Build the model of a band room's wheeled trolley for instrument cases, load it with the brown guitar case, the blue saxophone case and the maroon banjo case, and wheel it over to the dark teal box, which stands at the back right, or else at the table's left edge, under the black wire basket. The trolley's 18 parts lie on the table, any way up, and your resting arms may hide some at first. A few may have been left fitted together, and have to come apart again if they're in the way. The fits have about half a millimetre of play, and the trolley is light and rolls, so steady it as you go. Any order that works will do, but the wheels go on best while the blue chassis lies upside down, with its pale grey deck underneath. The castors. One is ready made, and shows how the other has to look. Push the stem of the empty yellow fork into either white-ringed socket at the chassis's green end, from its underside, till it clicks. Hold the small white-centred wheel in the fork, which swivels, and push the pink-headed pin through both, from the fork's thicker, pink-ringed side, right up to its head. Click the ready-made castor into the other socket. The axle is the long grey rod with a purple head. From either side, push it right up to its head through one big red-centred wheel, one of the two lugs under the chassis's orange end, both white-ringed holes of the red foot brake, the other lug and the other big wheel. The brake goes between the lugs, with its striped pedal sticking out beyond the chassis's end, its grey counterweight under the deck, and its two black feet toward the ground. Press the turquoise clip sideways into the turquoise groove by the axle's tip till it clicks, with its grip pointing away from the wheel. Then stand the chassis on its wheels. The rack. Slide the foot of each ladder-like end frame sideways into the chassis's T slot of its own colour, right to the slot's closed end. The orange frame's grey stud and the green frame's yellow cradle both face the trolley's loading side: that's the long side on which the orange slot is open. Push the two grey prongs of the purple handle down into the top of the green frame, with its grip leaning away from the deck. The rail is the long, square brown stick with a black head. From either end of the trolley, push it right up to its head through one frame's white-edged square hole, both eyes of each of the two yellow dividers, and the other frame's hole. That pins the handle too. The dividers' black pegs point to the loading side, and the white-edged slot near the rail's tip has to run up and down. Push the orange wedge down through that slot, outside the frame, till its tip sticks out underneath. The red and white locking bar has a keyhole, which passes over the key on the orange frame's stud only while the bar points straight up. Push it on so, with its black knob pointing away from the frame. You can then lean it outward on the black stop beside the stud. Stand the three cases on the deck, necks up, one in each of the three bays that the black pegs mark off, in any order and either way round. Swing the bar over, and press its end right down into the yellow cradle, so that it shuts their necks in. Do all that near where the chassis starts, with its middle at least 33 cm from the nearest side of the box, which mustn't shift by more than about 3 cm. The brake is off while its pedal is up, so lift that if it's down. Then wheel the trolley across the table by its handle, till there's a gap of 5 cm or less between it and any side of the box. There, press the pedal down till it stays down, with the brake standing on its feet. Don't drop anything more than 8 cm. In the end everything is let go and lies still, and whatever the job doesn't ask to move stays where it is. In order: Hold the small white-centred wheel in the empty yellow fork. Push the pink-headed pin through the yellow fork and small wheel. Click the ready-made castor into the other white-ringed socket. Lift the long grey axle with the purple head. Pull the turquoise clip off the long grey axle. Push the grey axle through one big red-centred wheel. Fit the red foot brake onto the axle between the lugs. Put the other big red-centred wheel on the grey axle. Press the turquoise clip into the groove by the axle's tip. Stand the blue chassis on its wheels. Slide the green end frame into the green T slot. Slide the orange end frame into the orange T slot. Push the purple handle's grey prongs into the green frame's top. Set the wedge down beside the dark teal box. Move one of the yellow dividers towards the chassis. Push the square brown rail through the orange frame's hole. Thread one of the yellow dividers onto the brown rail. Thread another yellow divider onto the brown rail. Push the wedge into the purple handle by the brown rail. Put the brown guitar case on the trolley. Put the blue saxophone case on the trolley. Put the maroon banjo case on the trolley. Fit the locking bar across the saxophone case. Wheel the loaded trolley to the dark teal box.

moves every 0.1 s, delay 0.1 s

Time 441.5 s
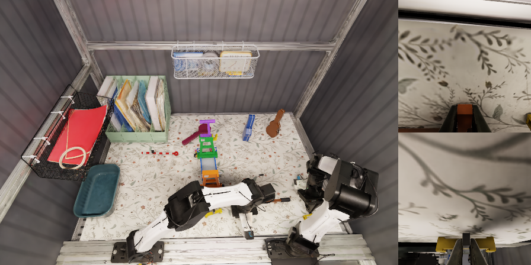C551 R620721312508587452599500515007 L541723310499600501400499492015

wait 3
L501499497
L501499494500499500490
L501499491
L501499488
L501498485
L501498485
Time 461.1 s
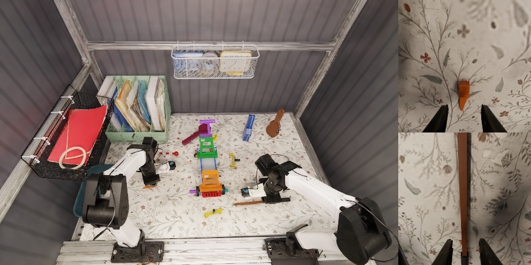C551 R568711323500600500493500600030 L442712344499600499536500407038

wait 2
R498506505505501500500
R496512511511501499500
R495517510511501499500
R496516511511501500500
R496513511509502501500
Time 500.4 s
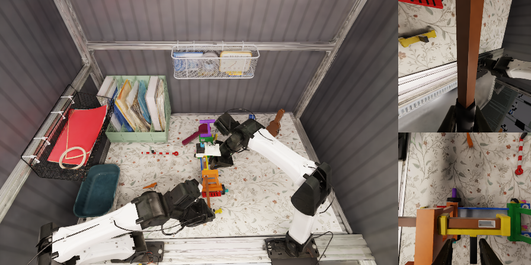C551 R509675345452588494492503600030 L507677295570571504571430505017

R516480502502500496500
R515478503504499497500
R514482505508498497500
R513486504510497496500
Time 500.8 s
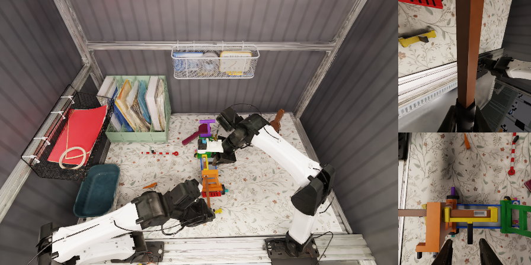C551 R511667347453588498492498600030 L507677295570571504571430505017

R512492499512496495500
R511491496515495495500
R512491493517494496500
R510492491518493496500
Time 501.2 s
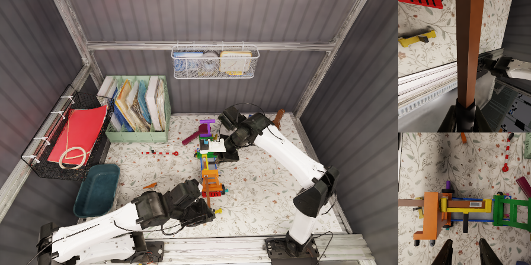C551 R514666346457590505488489599030 L507677295570571504571430505017

R509495494518493496500
R509497497518494496500
R510499497517495496500
R510498497517495496500
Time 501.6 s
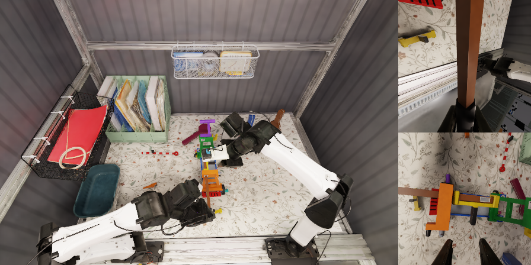C551 R516665342460591513481478596030 L507677295570571504571430505017

R510497498517496496500
R511498498517496496500
R512499498517497496500
R513500499517497495500
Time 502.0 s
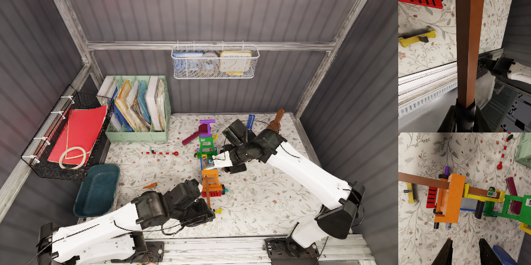C551 R520666339464590524475466591030 L507677295570571504571430505017

R515500500519497495500
R516500500520497494500
R520502498522497494500
R521502497523497494500
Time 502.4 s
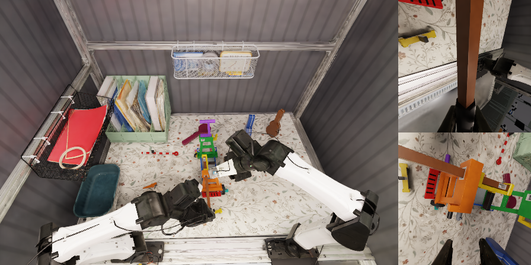C551 R524668336468588535468455584030 L507677295570571504571430505017

R523504497523497494500
R523504498523497494500
R521505500521498494500
R520505500520499494500
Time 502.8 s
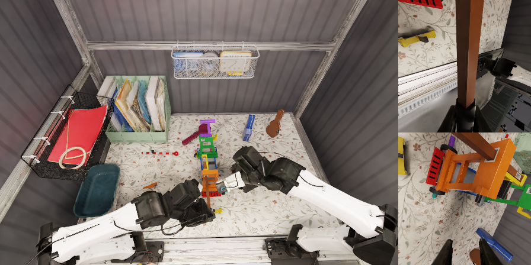C551 R532671331471583549461444573030 L507677295570571504571430505017

R518507501517499495500
R518509499515499495500
R517514497511499495500
R515518494508499494500
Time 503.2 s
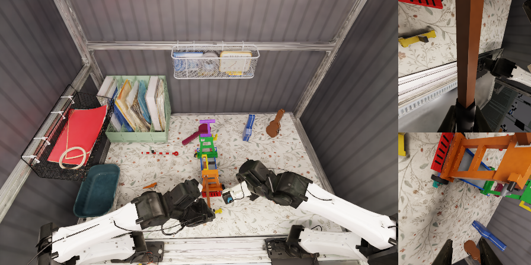C551 R537676328475578557455439565030 L507677295570571504571430505017

R514524491504498491500
R513530488501497489500
R512534484499494487500
R512537480498491484500
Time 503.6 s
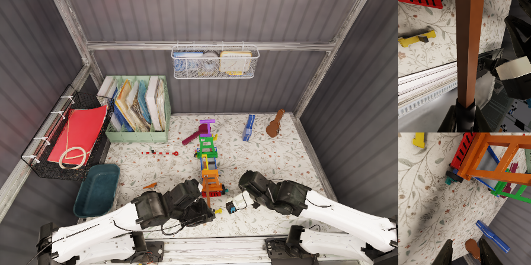C551 R540685324479581555446444563030 L507677295570571504571430505017

R509535479499488482500
R506533479499485480500
R501529481501484479500
R499525484503483480500
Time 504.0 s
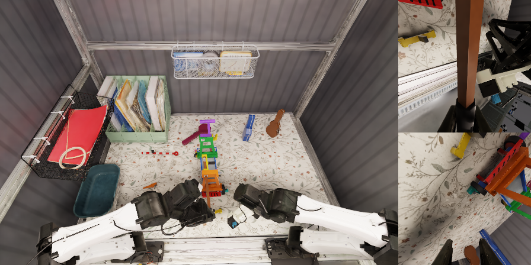C551 R539694316485586548428457555030 L507677295570571504571430505017

R496520487506482481500
R496517489507482483500
R495514491508483484500
R495513492508484485500
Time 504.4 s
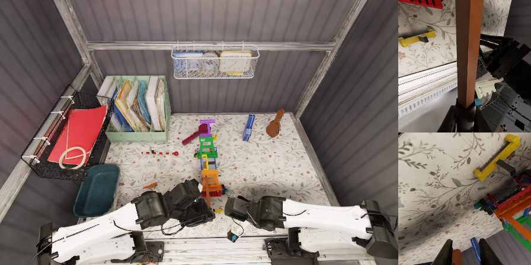C551 R536700310490587548413469538030 L507677295570571504571430505017

R494511493508484486500
R493510493509484486500
R492508493509484487500
R491507492509483488500
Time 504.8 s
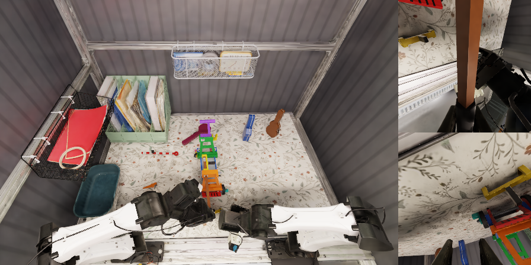C551 R533704306493587550405479523030 L507677295570571504571430505017

R491505493509484489500
R491504493509485490500
R491504495509486491500
R491503495510486491500
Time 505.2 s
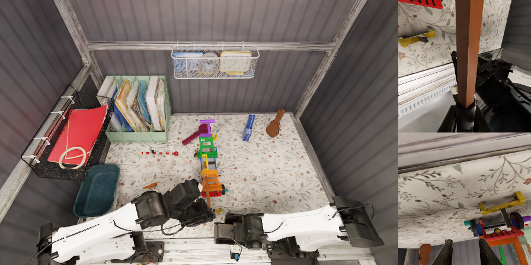C551 R530707301493585552401488506030 L507677295570571504571430505017

R489502497510486492500
R487500499511486493500
R484498502511486495500
R481497503512486496500
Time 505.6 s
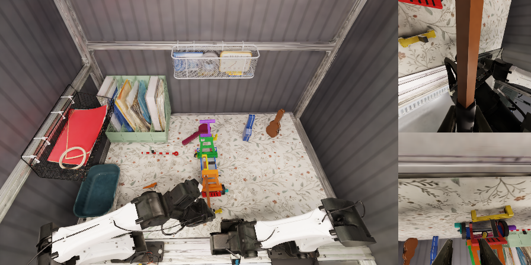C551 R525709298491582556401496490030 L508677295570571504571430505017

R480496505512487498500
R481495507512489499500
R484494508511491499500
R488494508510493499500
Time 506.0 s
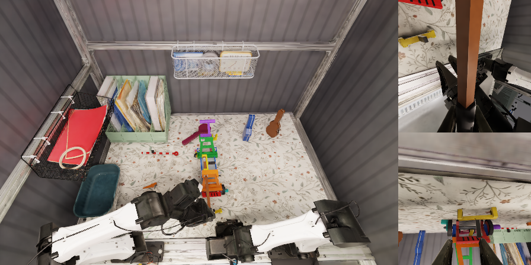C551 R520709298486579560402498480030 L508677295570571504571430505017

R490494508509495499500
R492495508508496499500
R492495509508497499500
R492495510508497500500
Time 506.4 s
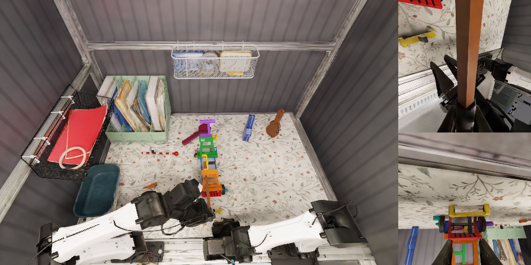C551 R516708299483576562403498476030 L508677295570571504571430505017

R493494510508498500500
R496495509507498499500
R498496508506499499500
R500497507505499499500
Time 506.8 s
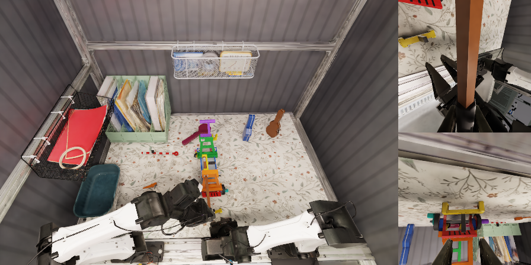C551 R514707299480574564404498473030 L508677295570571504571430505017

R501497507505500499500
R502497507505500498500
R503497507505500498500
R503498506504500498500
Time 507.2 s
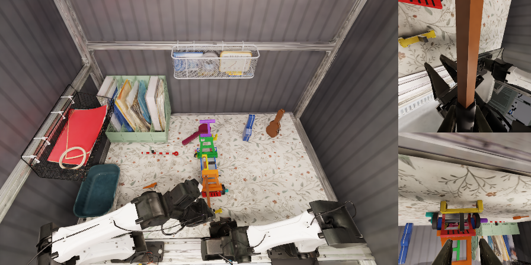C551 R514707300480573565404498472030 L508677295570571504571430505017

R502499505503500499500
R502500503
R502501501
R502502500
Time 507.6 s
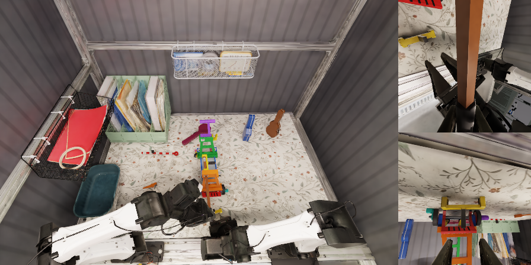C551 R514706301480572567404500472030 L508677295570571504571430505017

R502502500
R502502500
R502502500
R502502499
hold
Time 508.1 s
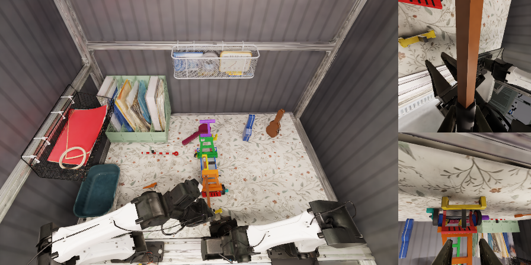C551 R514706301480572567404500472030 L508677295570571504571430505017

hold
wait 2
R494503504500499502500
R488506508501498504500
R488510513501499503500
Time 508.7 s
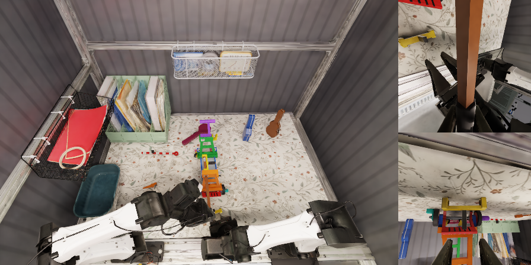C551 R514707302480571567404499472030 L508677295570571504571430505017

R490512514
R492511512
R494507507
R494506505
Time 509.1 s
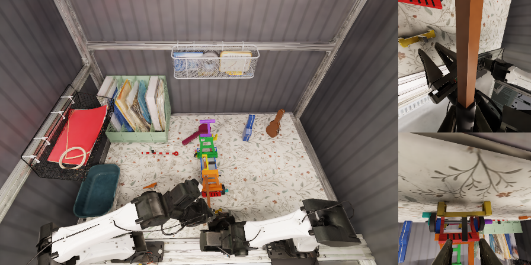C551 R513711306480570568404499473030 L508677295570571504571430505017

R495506504499499500500
R498508505
R499509505499500498500
R499509504
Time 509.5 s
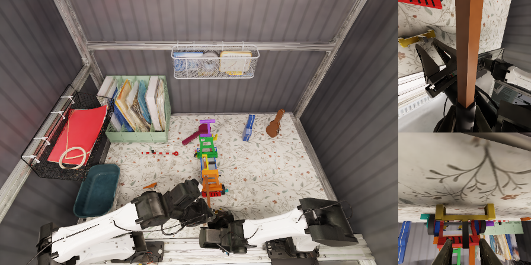C551 R513712308480570569404500473030 L508677295570571504571430505017

R499508503
R499505501
R498503500
R497502499
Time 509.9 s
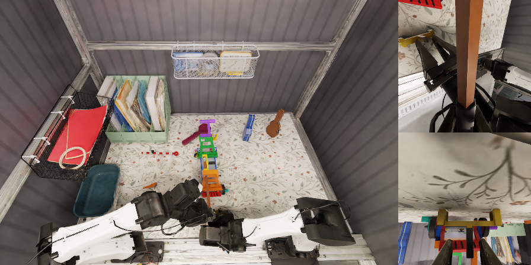C551 R513714310481570569404501473030 L508677295570571504571430505017

R497502498
R498502498
R498502498
R498502498
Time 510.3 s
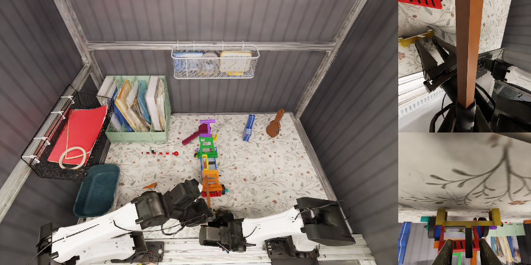C551 R513714309481570569404501473030 L508677295570571504571430505017

R498502499
hold
hold
hold
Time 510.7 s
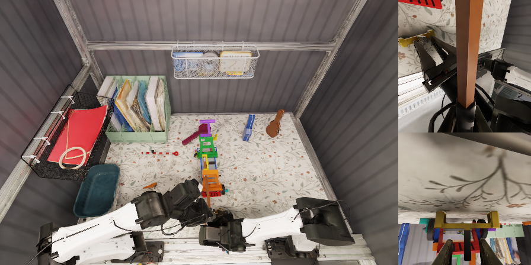C551 R512715309481571568404501472030 L508677295570571504571430505017

hold
R500499500500501500470
R500499500500501500470
R500499500500501500489
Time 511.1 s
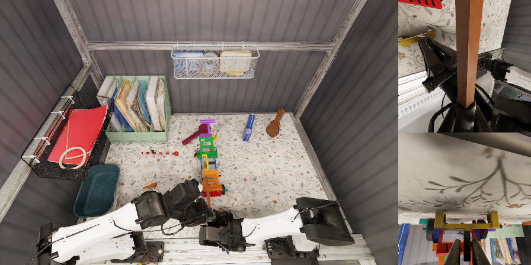C551 R512715309481571568404501472007 L508677295570571504571430505017

R499498500500501501494
R499498500500500501494
R499498500500500501494
R499498500
R499498500
R499498500
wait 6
R502491500500500499494
R505483499500500497494
R504480494499499497494
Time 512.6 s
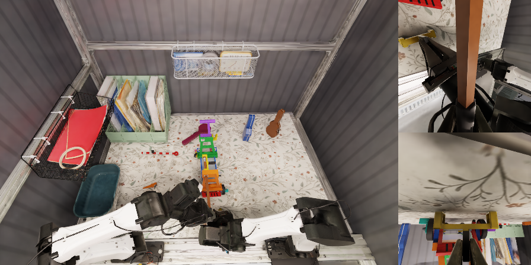C551 R512713309481571568404501472007 L508677295570571504571430505017

R504483488499498498494
R506494479497496497494
R507502471495495496494
R504500465492494498494
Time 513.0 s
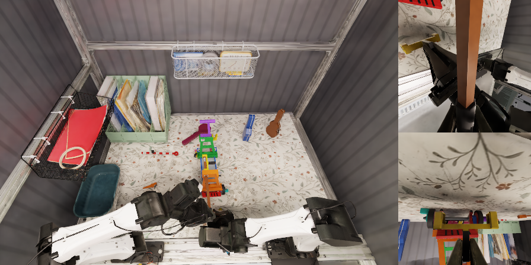C551 R512709305479572566405501469007 L508677295570571504571430505017

R502496462490495501494
R498485461488496506494
R497479462487497508494
R497476467486500509494
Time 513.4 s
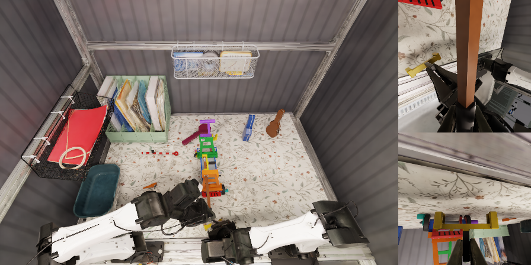C551 R511706295472577558407494464007 L508677295570571504571430505017

R499476471485502508494
R501478476485503507494
R503479477485504506494
R504479479485504505494
